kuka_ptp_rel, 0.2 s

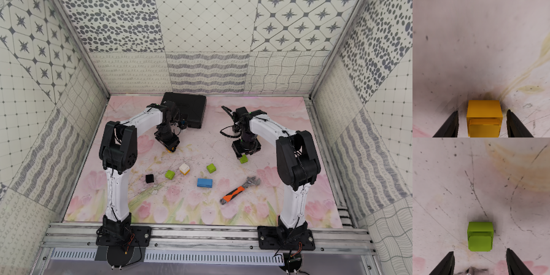R joints 22 111 83 -61 1 0, 333 -172 50, -1 0 -100, 37 -93 0, 58. L joints -19 125 97 -62 -1 25, 391 176 19, -2 1 -100, -68 -73 1, 54. Camera -160 -33 898, 57 3 -82, 2 -100 -2

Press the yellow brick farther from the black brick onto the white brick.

R: GRIP(57.6)
L: PTP_REL {A1 -0.01, A2 -0.08, A3 -0.12, A4 0.07, A5 0.00, A6 -0.01}
L: GRIP(54.2)
